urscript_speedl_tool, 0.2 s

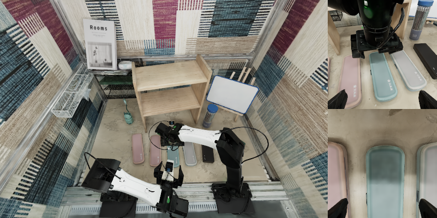R 33 815 399, -1 94 33, 100 0 2, 92. L 17 728 223, 21 31 93, 98 1 -22, 92. Camera 897, -2 77 64, 100 2 0

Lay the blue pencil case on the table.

halt
